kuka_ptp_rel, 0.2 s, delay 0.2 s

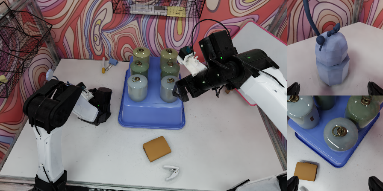R joints 28 83 93 -66 -6 -9, 306 -124 276, 46 35 -82, 61 -79 1, 93. L joints -18 117 45 37 -68 -32, 410 335 51, 56 79 -23, 81 -58 -2, 89. Camera -123 -3 736, 64 4 -77, 6 -100 0

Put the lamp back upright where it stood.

R: GRIP(93.6)
L: PTP_REL {A1 2.43, A2 1.71, A3 2.33, A4 0.03, A5 0.97, A6 0.93}
L: GRIP(88.2)
